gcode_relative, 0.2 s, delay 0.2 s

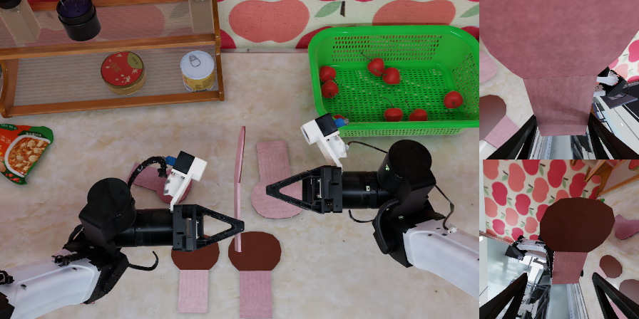R 282 -55 228, 1 100 -1, 41 -1 -91, 93. L 241 11 190, 4 -100 -6, -34 -7 94, 68. Camera 0 1 848, 48 0 -88, -1 -100 0

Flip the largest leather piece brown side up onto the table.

T1 G91 G1 X0.0 Y0.0 Z0.0 A0.0 B0.0 C0.0 S93.3
T2 G91 G1 X0.3 Y0.3 Z-0.5 A0.1 B0.2 C0.1 S58.0
